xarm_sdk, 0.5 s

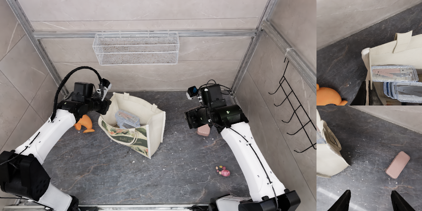R 317 -207 290, 59 22 -78, 40 -92 4, 63. L 438 182 240, 68 -31 -67, -47 -88 -6, 3. Camera -130 -61 886, 65 0 -76, 0 -100 -1
right.set_servo_cartesian([317.2, -207.0, 289.6, 177.3, -39.1, 25.2])
right.set_gripper_position(577)
left.set_servo_cartesian([438.0, 182.4, 239.9, -174.5, -47.8, -32.2])
left.set_gripper_position(26)

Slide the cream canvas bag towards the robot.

right.set_servo_cartesian([283.4, -168.9, 314.4, 175.5, -35.1, 34.9])
right.set_gripper_position(574)
left.set_servo_cartesian([373.9, 167.3, 273.3, -181.3, -52.6, -23.1])
left.set_gripper_position(0)
